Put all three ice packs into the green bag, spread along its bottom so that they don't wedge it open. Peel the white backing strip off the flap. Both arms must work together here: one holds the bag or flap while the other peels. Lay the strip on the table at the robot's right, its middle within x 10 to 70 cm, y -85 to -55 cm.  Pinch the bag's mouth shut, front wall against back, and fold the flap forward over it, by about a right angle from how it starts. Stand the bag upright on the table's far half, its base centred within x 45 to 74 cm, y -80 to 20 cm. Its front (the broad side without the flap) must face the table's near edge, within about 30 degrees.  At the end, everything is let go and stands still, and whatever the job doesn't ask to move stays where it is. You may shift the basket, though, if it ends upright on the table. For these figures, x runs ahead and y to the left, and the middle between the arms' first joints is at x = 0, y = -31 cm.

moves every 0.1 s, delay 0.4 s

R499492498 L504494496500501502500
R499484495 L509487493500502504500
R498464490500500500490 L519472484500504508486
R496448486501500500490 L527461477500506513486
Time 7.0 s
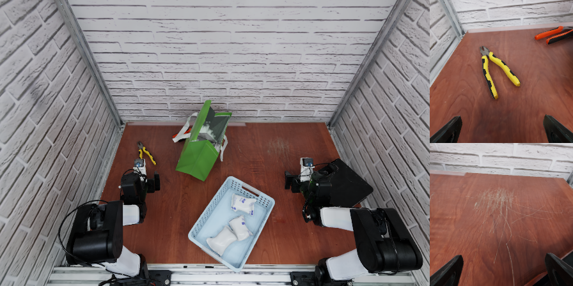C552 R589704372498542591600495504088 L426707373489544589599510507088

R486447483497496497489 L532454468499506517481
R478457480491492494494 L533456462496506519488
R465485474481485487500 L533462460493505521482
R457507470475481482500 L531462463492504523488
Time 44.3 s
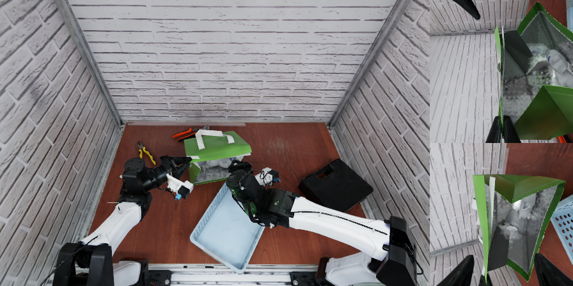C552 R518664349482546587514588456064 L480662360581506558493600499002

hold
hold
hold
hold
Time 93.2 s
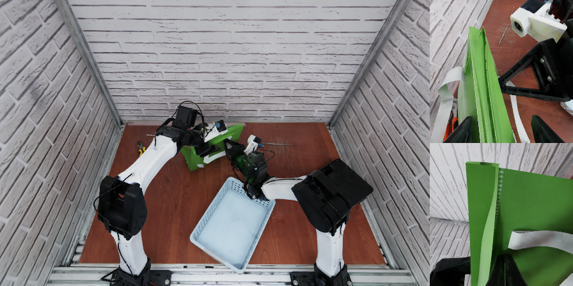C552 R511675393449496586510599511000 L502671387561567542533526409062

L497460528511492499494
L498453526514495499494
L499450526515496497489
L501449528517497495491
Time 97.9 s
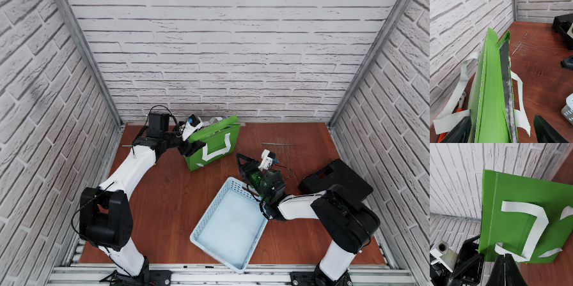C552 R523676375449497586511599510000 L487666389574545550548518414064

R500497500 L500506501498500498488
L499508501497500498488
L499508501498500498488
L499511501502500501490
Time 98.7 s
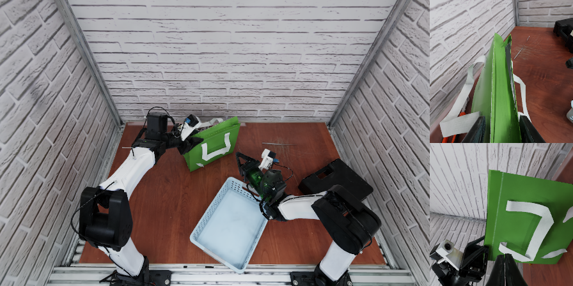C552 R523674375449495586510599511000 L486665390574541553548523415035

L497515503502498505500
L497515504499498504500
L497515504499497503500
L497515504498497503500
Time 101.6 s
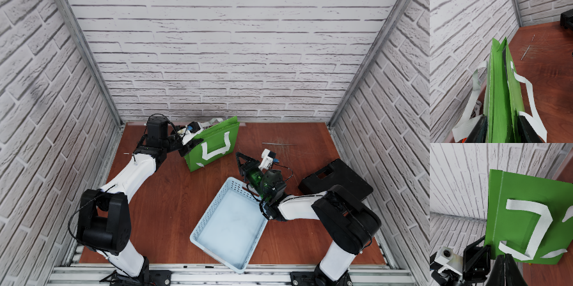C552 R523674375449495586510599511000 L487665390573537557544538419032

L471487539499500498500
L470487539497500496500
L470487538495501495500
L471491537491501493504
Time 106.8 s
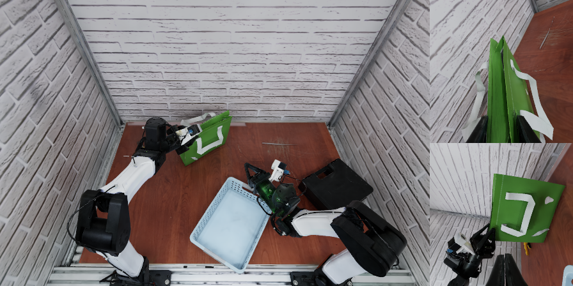C552 R530674362449495586510599511000 L483666391562534571545559433030

L521489462494500491490
L520489466494501490490
L518488468494502489490
L518487469494502489490
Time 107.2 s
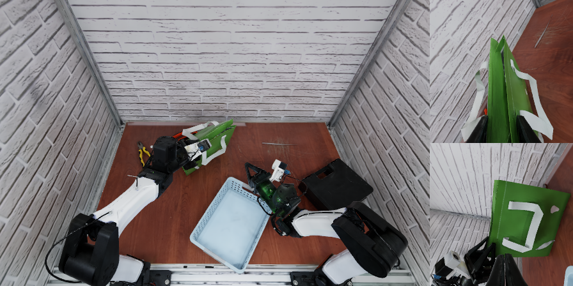C552 R530674362449495586509599512000 L488667377554534577549562439030

L509483482491504486490
L500479494488505483490
L494476503486506480490
L493474507486507479490
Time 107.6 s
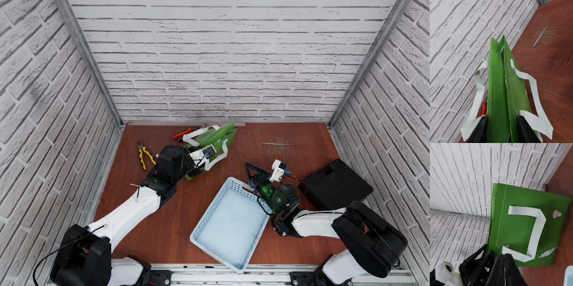C552 R530674362449495586509599512000 L491667371550534580552562441030

L495474507487509480490
L496473506488510480490
L496474507489510480490
L495477508489509480490
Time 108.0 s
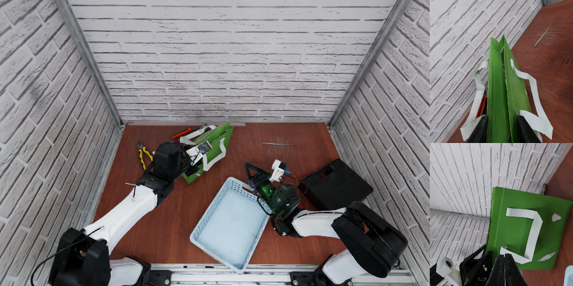C552 R530674362449495586509599512000 L485665375549538578560550438030

L496480509489509480490
L496483509488509481490
L498486507489509482490
L500488504489509483490
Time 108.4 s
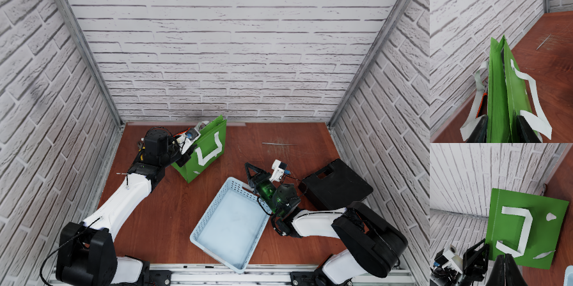C552 R530674362449495586509599512000 L479662381554540574565537433030

L504491500491508486490
L507492498492508487490
L511494494493508489490
L513495492494508490490
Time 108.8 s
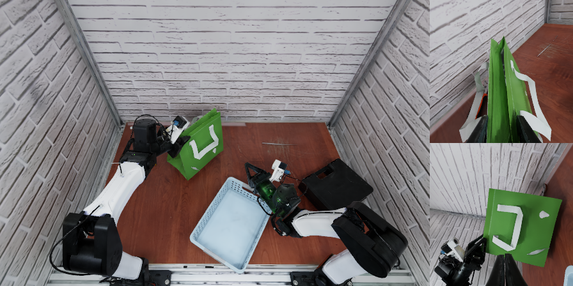C552 R530674362449495586509599512000 L473659387558539571568525431030

L515495491494508491490
L515495491495508491490
L515495491495508491490
L514495491495508491490
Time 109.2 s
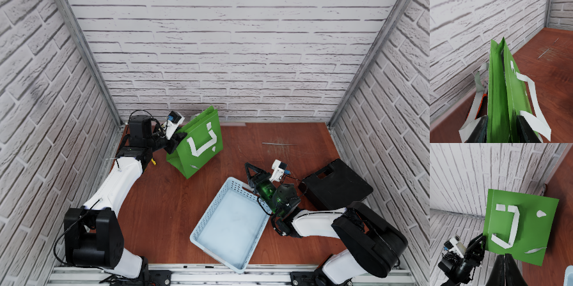C552 R530674362449495586509599512000 L471658389560539570569521430030

L515495491495508491490
L515495491495508491490
L515495491495508491490
L515495491495508491490
L515495490495508491490
L515495491495508491490
L515495491495508491490
L514495491495508491490
L514495490495507491490
L514495490495507492490
L514496490495507492490
L511491493494507491490
L509485495494507490490
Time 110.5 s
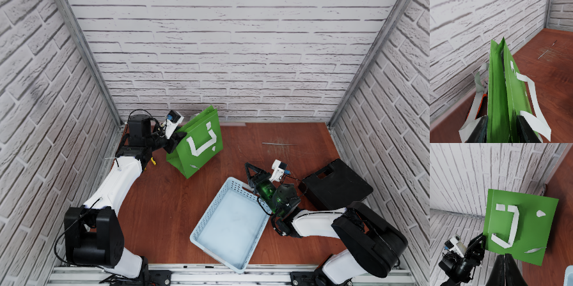C552 R530674362449495586509599512000 L471658390560539570569520430030

L506484497493507489490
L504484498494508489490
L501488501493509488490
L498492504492509487490
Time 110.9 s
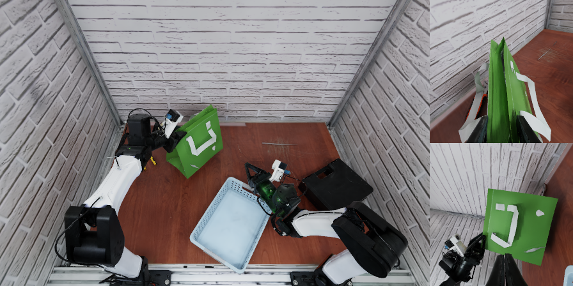C552 R530674362449495586509599512000 L470658391560539570570516431030

L496496506491509486490
L496500507491509485490
L493506511489509484490
L490511515488509483490
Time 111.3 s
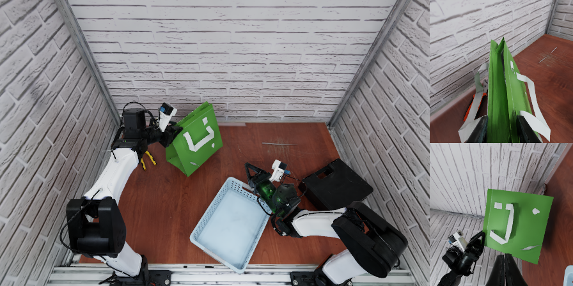C552 R530674362449495586509599512000 L465657396562539568572505431030

L489517517486509483490
L491522516486509483490
L495526513486509485490
L498529511486509486490
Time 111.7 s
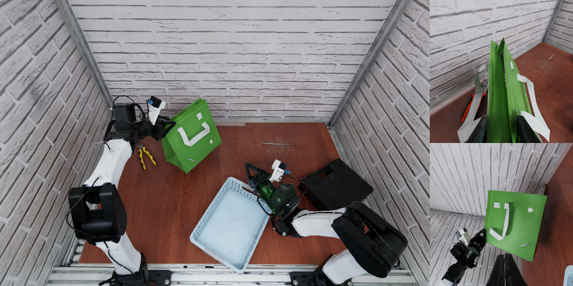C552 R530674362449495586509599512000 L457657403568536564572488431030

L501531509486509487490
L503533508486509488490
L506533506487508490490
L508533504488508491490
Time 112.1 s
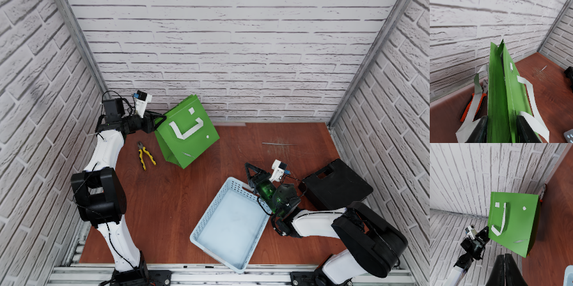C552 R530674362449495586509599512000 L448659412573532560568470433030

L513531500489508492490
L515530498490508494490
L519528495492508496490
L521526493493508497490
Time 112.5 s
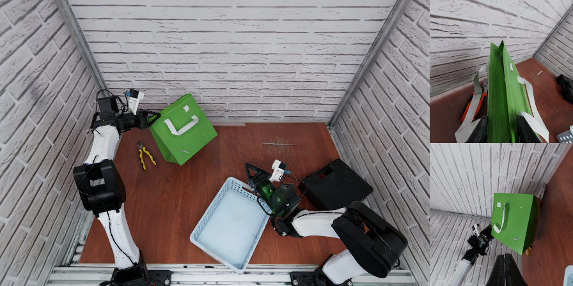C552 R530674362449495586509599512000 L442663417577529558564457436030

L522526492493508497490
L522526492494508498490
L522525492494508498490
L522525491494508498490
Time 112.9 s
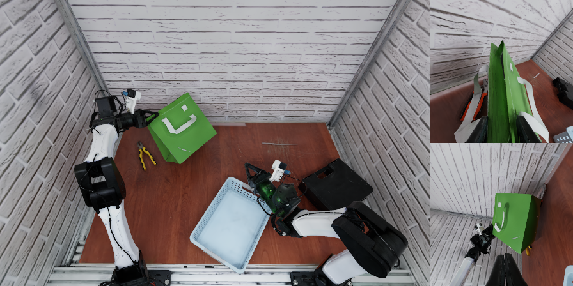C552 R530674362449495586509599512000 L440664419578528557562453437030

L522525491494508498490
L522525491494508498490
L522525491494508498490
L522525491494508498490
L522525491494508498490
L522525491494508498490
L522525491494508498490
L500500500500500500490
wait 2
L503500499
L505498499502502502490
L505498498503502502490
L505498499503502502490
L508496496504502503490
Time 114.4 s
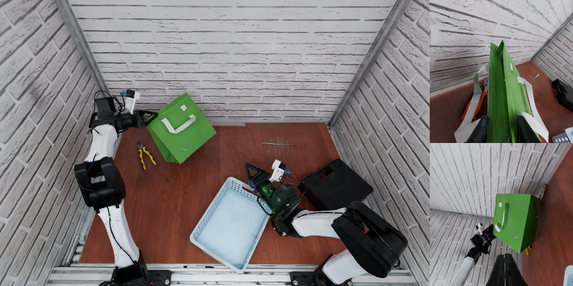C552 R530674362449495586509599512000 L439665419577528557562451439030

L511495493505502504490
L517491487507502507490
L524488482510502510490
L529485478512502513490
L531485476512502514490
L532486475513501514490
L531487474513501514490
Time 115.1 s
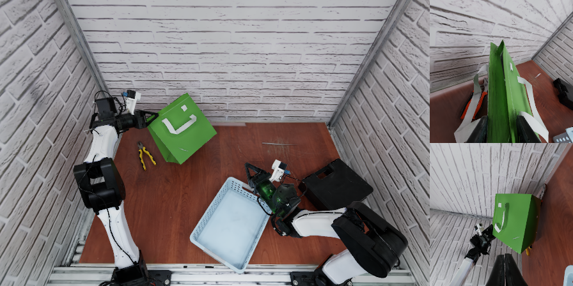C552 R530674362449495586509599512000 L441663417576529558564456437030

L532488473513500515490
L533490472513500515490
L533490471514500515490
L533490471514500515490
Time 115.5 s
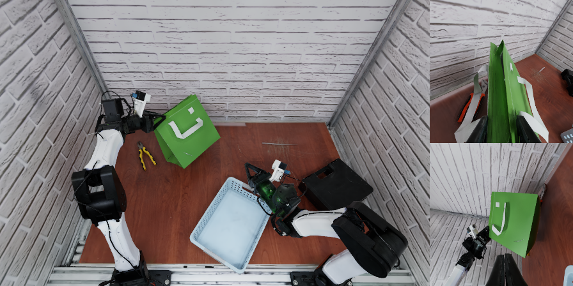C552 R530674362449495586509599512000 L453658407572532561569477431030

L532489472514502515490
L531487473515503514490
L528486476514507513490
L524485478514510511490
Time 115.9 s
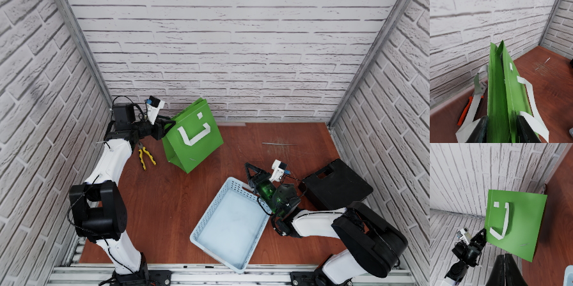C552 R530674362449495586509599512000 L462656399568535565570496429030

L517484483513515508490
L513485485512520506490
L511485488511525504490
L510484490511528502490
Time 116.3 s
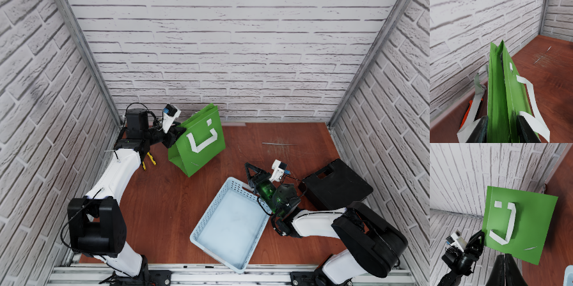C552 R530674362449495586509599512000 L472656392566538565565515426030

L509486490510530500490
L508487489511531499490
L507489488511532498490
L506490488510533497490
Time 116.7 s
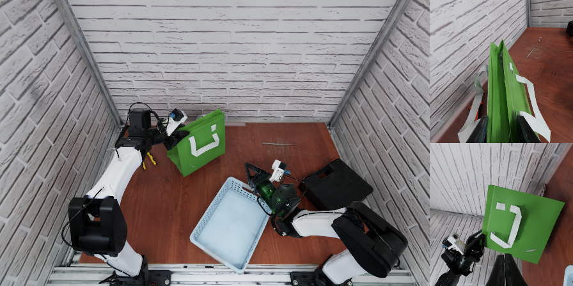C552 R530674362449495586509599512000 L474657391572541556550526417030

L505492486510531496490
L505493483510527496490
L505497477509519495490
L505500475508513495490
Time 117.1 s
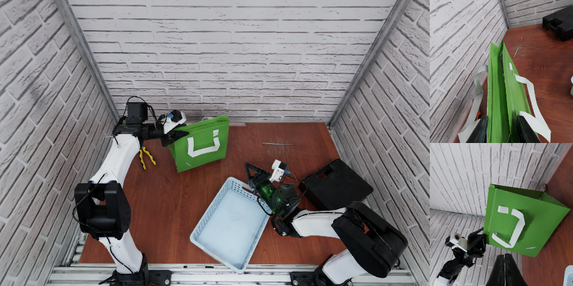C552 R530674362449495586509599512000 L474659392584541535522534409030

L506503475506508494490
L506503477505505495490
L507502479503502496490
L507501483504501497490
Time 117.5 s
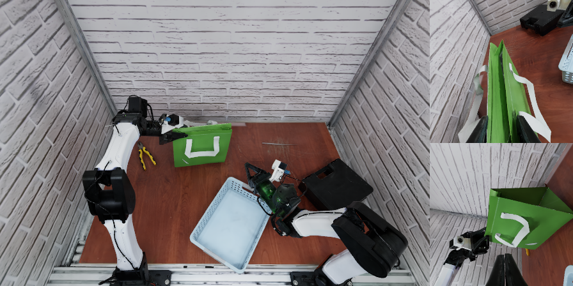C552 R530674362449495586509599512000 L474661390589540524506543410030

L507501485505500499490
L506502487505499500490
L505500492504499501490
L505499496
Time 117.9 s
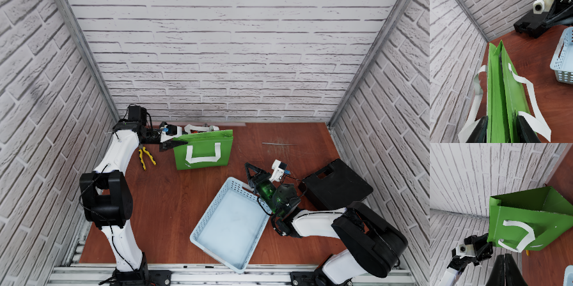C552 R530674362449495586509599512000 L475665384591535523504547412030

L504499499
L504499499
L504499499
L504499499
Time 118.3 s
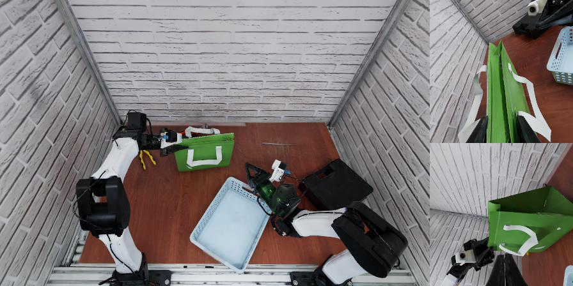C552 R530674362449495586509599512000 L475665381591533524505550414030

L504499499
L504499499
L504499499
L503499499
L503499499
L503499499
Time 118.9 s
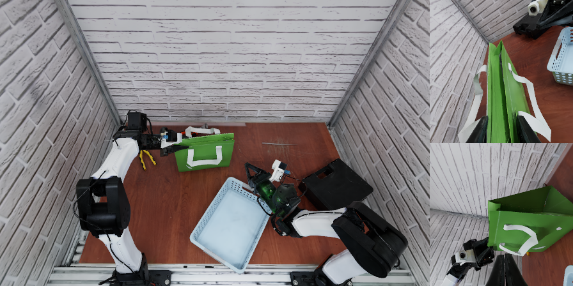C552 R530674362449495586510599512000 L476665381591533525505550414030

L503499499
L503499499
L503499499
L502500498501499501514
L502501497501499501513
L502500498501499501509
L497492502504499501500
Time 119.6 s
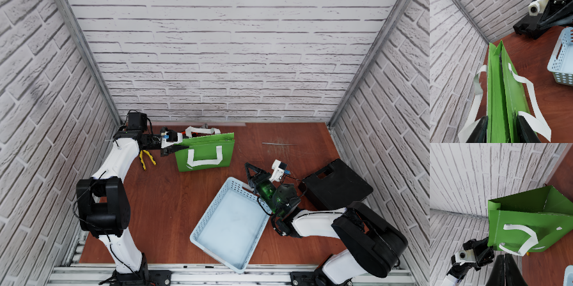C552 R530674362449495586510599512000 L476665382591533525505550414030

L496490503501496503500
L496489503497494505500
L496488503493491507500
L495487503491490508500
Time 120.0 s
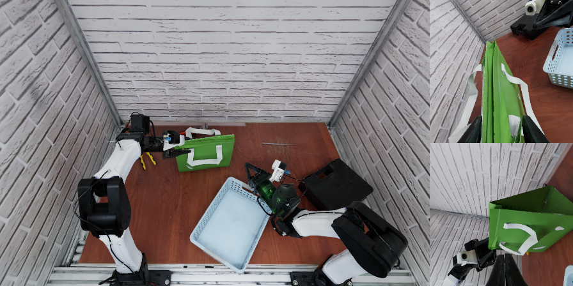C552 R530674362449495586510599512000 L477668380591534523504547412042

L495486502490489508504
L494486502489488509500
L493486502494491506500
L493485503498493504500
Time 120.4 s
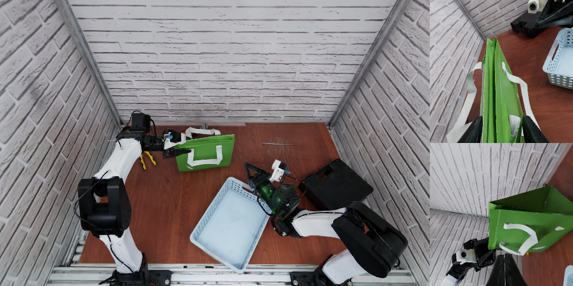C552 R530674362449495586510599512000 L478668380589539524506541409042

L492485503502495502500
L492485503503496502500
L492485503504496502500
L492485503504496502500
